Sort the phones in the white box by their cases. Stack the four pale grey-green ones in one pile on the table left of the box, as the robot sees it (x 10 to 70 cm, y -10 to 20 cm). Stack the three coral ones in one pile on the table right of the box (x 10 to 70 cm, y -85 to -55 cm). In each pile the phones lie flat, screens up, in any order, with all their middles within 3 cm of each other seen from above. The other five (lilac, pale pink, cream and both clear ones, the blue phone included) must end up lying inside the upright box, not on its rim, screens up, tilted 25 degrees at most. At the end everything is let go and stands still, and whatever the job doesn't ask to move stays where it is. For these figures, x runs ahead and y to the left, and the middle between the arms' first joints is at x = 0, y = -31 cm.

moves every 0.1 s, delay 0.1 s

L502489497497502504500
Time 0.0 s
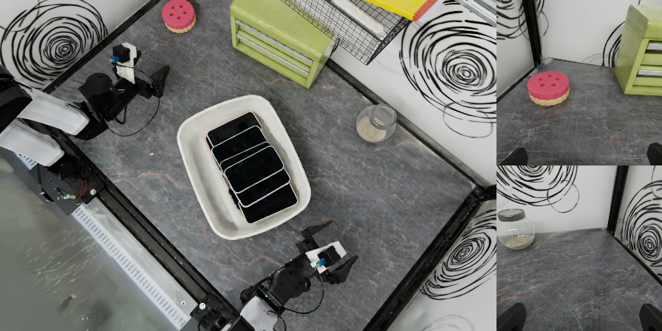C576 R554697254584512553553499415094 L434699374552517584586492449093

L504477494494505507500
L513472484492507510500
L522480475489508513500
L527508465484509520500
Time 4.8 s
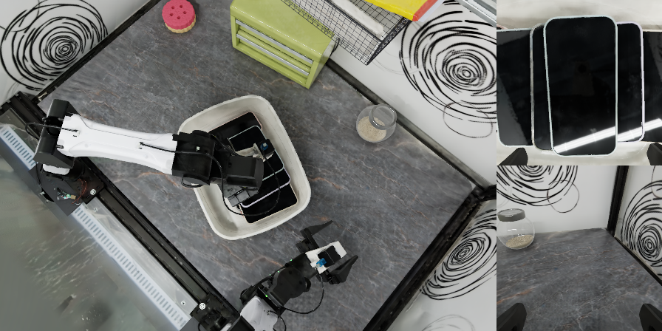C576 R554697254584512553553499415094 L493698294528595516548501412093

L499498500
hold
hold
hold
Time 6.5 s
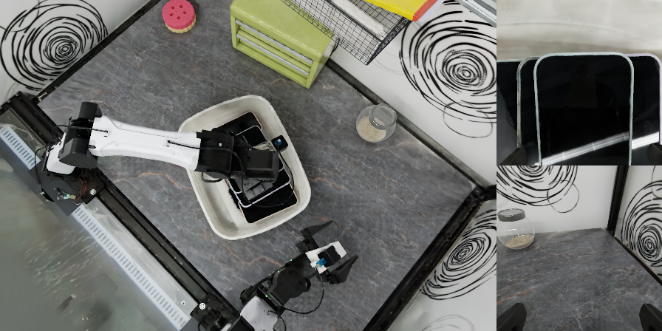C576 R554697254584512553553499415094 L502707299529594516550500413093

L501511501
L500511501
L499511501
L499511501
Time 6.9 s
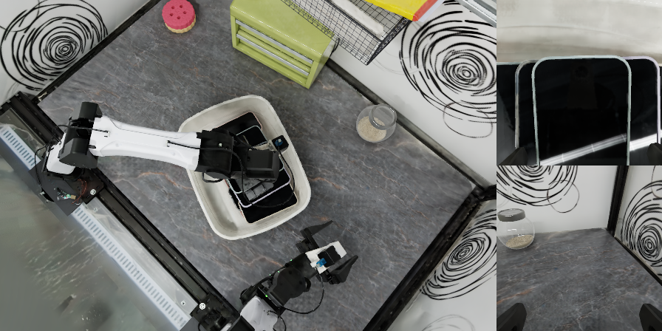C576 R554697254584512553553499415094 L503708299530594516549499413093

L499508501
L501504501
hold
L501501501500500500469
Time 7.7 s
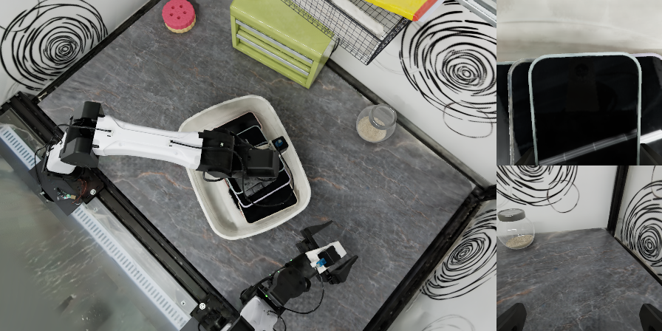C576 R554697254584512553553499415094 L503710299529595515548499412074

L499501500500500500490
R497490502497501505500 L499488500
R495479503495501510500 L499476499
R486475510493502514500 L494464502
R476490516489503520500 L490452505
R468522518481504527500 L482450511
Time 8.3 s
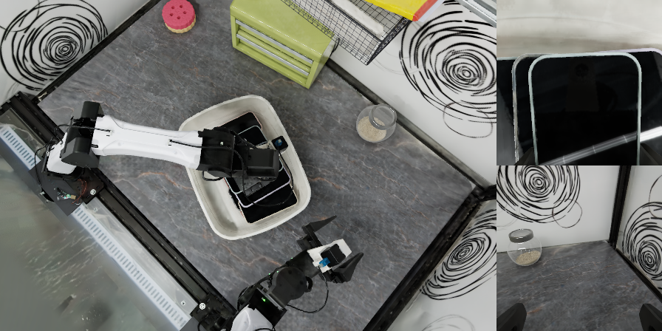C576 R552682257583510555555502416094 L501708299526595514548500412074

R467536512477506529500 L474448516500499496490
R468531507479508526500 L466448520500499495490
R468522506482509523500 L462450522501500494490
R468517507483509522500 L463457521501499493490
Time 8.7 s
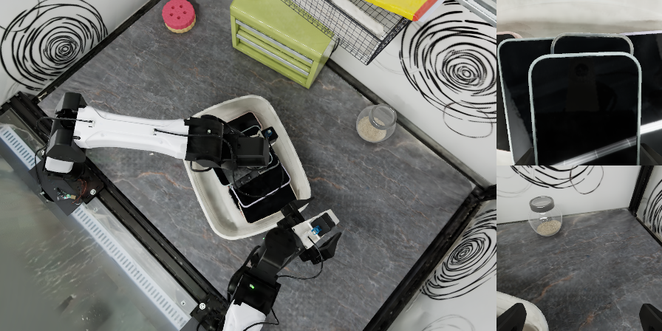C576 R541686267576539553556503417094 L493702304523596514549501413074

R468515507484509521500 L465464520501498493490
R468512506485509520500 L468469519501497493490
R467511506485509519500 L470471519501496492490
R466509506485509519500 L470472520501495492490
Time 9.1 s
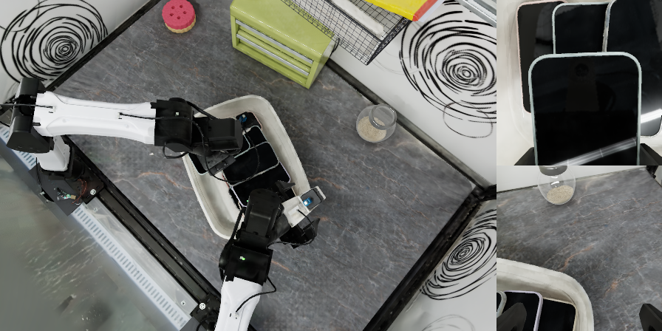C576 R530688275566560544554503416094 L478699310521597515551502414074

R466507506485508518500 L470472521501495491490
R465506506486508518500 L471473521502495491490
R463507506486507519500 L470475521502495492490
R461508507485506520500 L470476520502495492490
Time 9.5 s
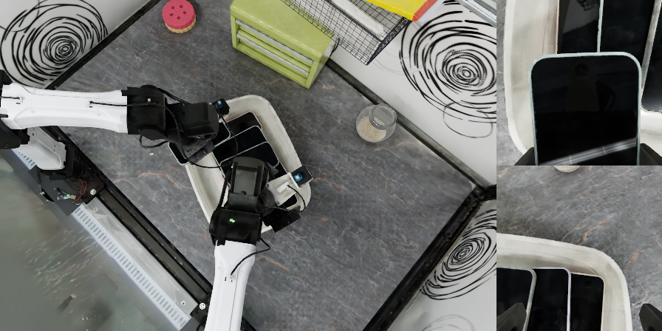C576 R521688282557574535550503413094 L467697316521597516556502417074

R461508507485505520500 L469477520502495492490
R460508507485505520500 L469478521502495493490
R460508506484504520500 L469479521502495493490
R459508507487504515500 L469480520502495493490
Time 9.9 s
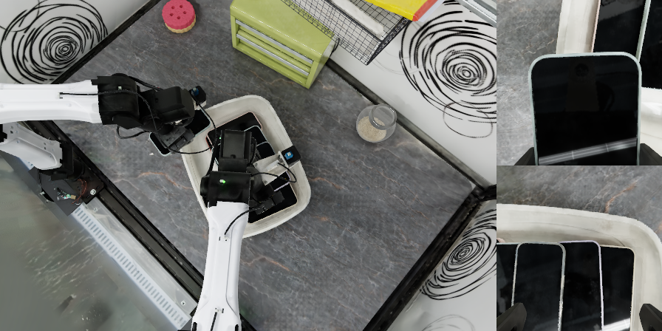C576 R508690291541588524546503411094 L454696323520596518562501421074

R459508507489503511500 L466482520502495494490
R460510506491502506500 L467483519503496494490
R462511508493502503500 L466484520503496495490
R474517504494503501500 L466489519503496496490
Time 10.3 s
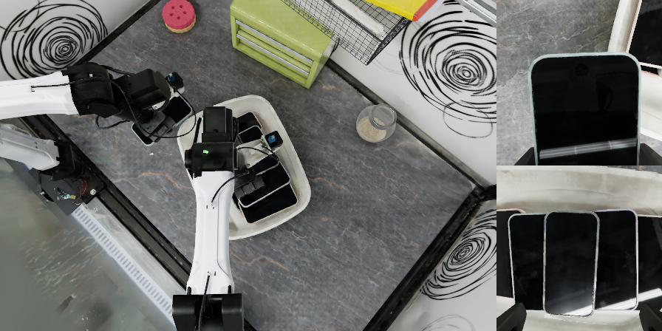C576 R496692298531593519545503411094 L442695330521596520567501426074

R484523500495503500500 L466493519502496496490
R494517495496503500500 L468502516502497497490
R498511494496502499500 L472507515503497496490
R499507494496501499500 L482515512503499495490
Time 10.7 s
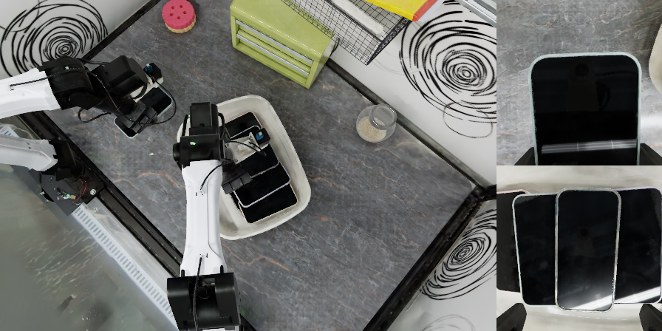C576 R491696301530594517544502410094 L429698336518596521572501431074

R499506493496501499500 L491518511504500494490
R499506493496501499500 L501508510504501493490
R499506493496501499500 L509505509505502492490
R499506493496500499500 L513502509506502491490
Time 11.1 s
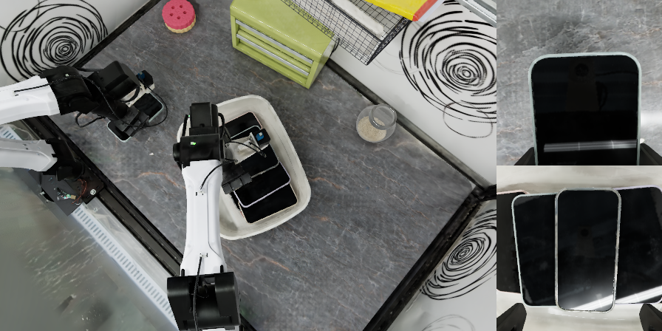C576 R491697301530594517543503410094 L422708337515597519574502433074

R499505493496500499500 L512506508505501492490
R500503494497500499500 L510504507505500493490
R501501496 L511500508505500493490
R502500498 L512498509504500494490
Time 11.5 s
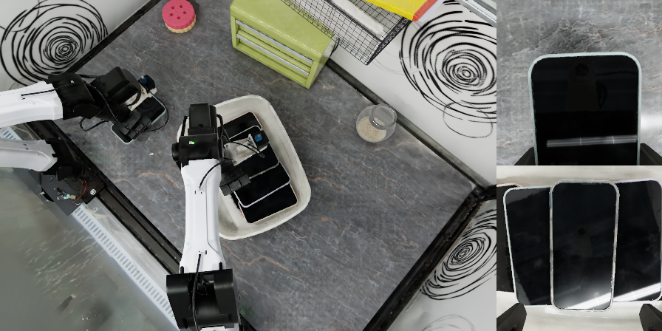C576 R490698300530594514543500410094 L422714337517596520573501432074

L511498508504500494490
L510498508504500495490
L509498507504500495490
L509497507504500495490
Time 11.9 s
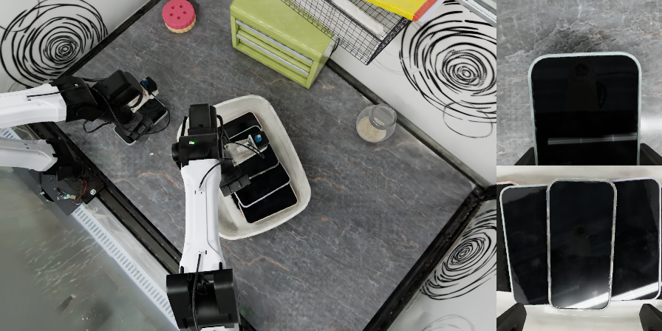C576 R490698299530595513543499410094 L422717337518596521573501431074

L509496507504500495490
L509493507503500495490
L509491507503500495490
L509489507503500495490
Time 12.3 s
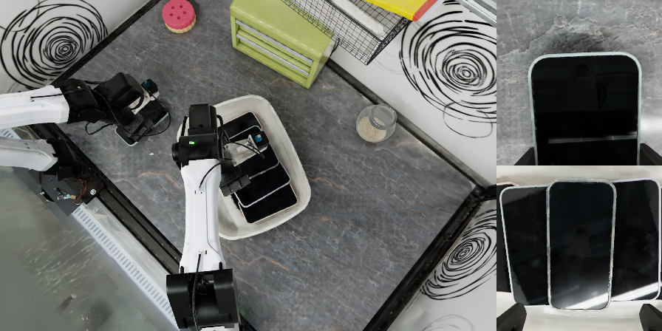C576 R490698299530594513543499410094 L422719337519596521573501431074

L509489506503500496490
L508489505503500496490
L508489506503500496490
L508489506503499496490
L508490505503500496490
L507490505503500496490
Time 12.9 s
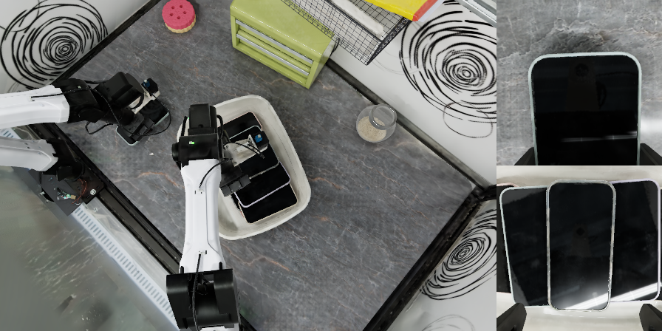C576 R490698299530594513543499410094 L423719338520596521573500431074

L507491505503500497490
L505493503
L503497502
hold
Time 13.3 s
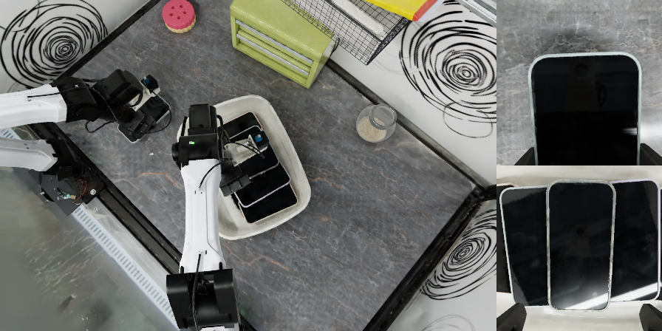C576 R490698299530594513543499410094 L425717339523595523573499431074

hold
hold
hold
hold
